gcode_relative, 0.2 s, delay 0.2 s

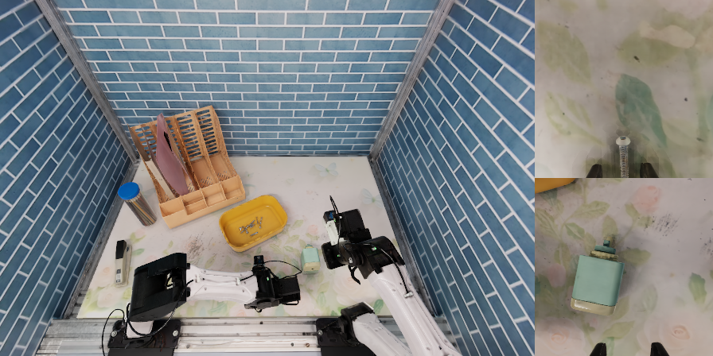R 189 -251 170, 40 11 -91, 27 -96 0, 30. L 108 -37 14, 25 3 -97, 8 -100 -1, 22. Camera -122 -51 901, 63 -1 -77, -1 -100 1

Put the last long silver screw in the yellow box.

T1 G91 G1 X0.0 Y0.0 Z0.0 A0.0 B0.0 C0.0 S29.6
T2 G91 G1 X2.2 Y-1.6 Z18.1 A0.0 B0.1 C0.0 S1.3
